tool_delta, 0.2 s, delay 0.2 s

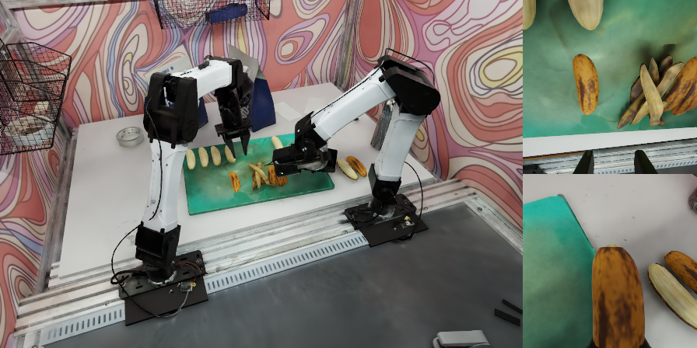R 175 631 757, 28 62 73, 95 -9 -29, 24. L -70 597 755, 15 97 -20, 96 -9 28, 31. Camera 709, -1 67 74, 100 1 0

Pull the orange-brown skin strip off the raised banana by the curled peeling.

R501459486522523469499 L504528486485502498501
